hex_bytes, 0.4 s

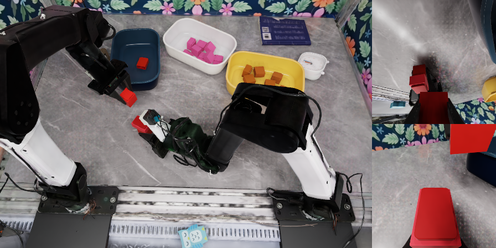R -122 675 344, -82 32 47, 50 0 87, 32. L -169 580 404, 41 90 -14, 59 -14 80, 31. Camera 693, 0 88 48, 100 0 0

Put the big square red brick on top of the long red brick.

800800800800800800BCE75B7B288381B6F0795CCD
